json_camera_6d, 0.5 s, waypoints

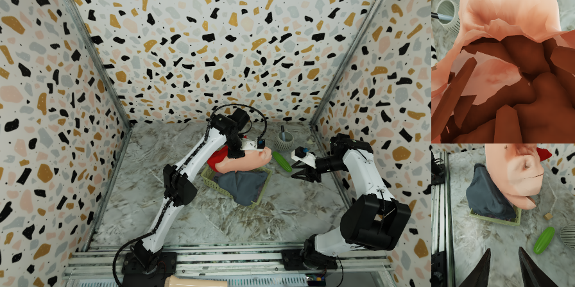R 318 112 782, -68 29 67, 29 -73 62, 44. L 114 48 846, 39 47 79, -7 87 -49, 12. Camera 875, 0 -64 -77
{"right": {"position": [0.318, 0.112, 0.782], "rotation": [-0.672, -0.611, -0.418, 0.286, -0.735, 0.615], "gripper": 0.044}, "left": {"position": [0.114, 0.048, 0.846], "rotation": [0.917, -0.134, -0.376, -0.072, 0.871, -0.487], "gripper": 0.012}}

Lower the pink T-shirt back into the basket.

{"right": {"position": [0.318, 0.111, 0.782], "rotation": [-0.676, -0.613, -0.408, 0.291, -0.732, 0.616], "gripper": 0.045}, "left": {"position": [0.115, 0.068, 0.876], "rotation": [0.939, -0.123, -0.322, -0.071, 0.844, -0.531], "gripper": 0.000}}
